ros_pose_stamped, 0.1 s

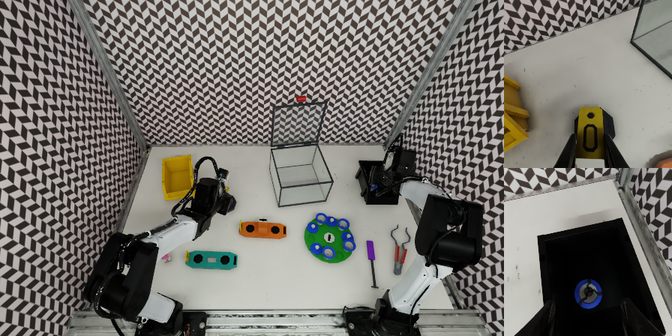R 476 -420 109, 68 -16 -72, -23 -97 0, 59. L 392 177 123, 79 -19 -59, -32 -94 -14, 25. Camera -117 62 886, 63 1 -77, 0 -100 -1
right_pose: {position: {x: 0.4763, y: -0.4195, z: 0.1093}, orientation: {x: 0.921, y: -0.108, z: 0.372, w: 0.043}}
right_gripper: {position: 0.0592}
left_pose: {position: {x: 0.3922, y: 0.1765, z: 0.1235}, orientation: {x: 0.872, y: -0.178, z: 0.455, w: 0.014}}
left_gripper: {position: 0.0255}

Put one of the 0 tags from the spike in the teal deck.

right_pose: {position: {x: 0.4765, y: -0.4195, z: 0.1092}, orientation: {x: 0.921, y: -0.108, z: 0.373, w: 0.043}}
right_gripper: {position: 0.0596}
left_pose: {position: {x: 0.3749, y: 0.1751, z: 0.1250}, orientation: {x: 0.890, y: -0.276, z: 0.362, w: -0.015}}
left_gripper: {position: 0.0214}
